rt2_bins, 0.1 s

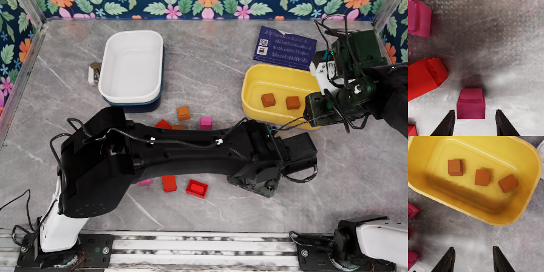R 277 -251 142, 40 8 -91, 19 -98 0, 44. L 155 -110 43, 21 -8 -97, -36 -93 0, 49. Camera -90 -6 701, 48 1 -88, 1 -100 -1

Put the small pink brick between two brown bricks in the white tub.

0 128 128 128 128 128 128 139 128 128 127 128 128 128 122
